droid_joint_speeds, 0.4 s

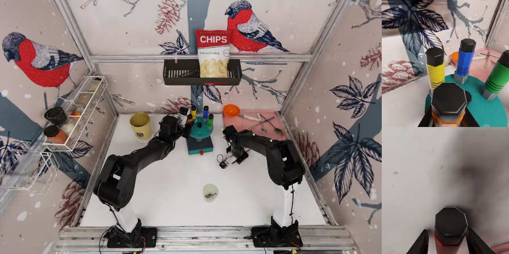R joints 22 117 80 -49 14 -106, 380 -202 16, 16 -21 -97, 80 59 0, 44. L joints -24 99 64 21 10 2, 472 61 221, 80 -54 -26, -55 -83 1, 26. Camera -131 57 885, 65 0 -76, 0 -100 0

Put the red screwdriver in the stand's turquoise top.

[0.00, -0.01, 0.02, -0.03, 0.01, 0.00, 1.00, 0.00, 0.00, 0.00, 0.00, 0.00, 0.00, 1.00]
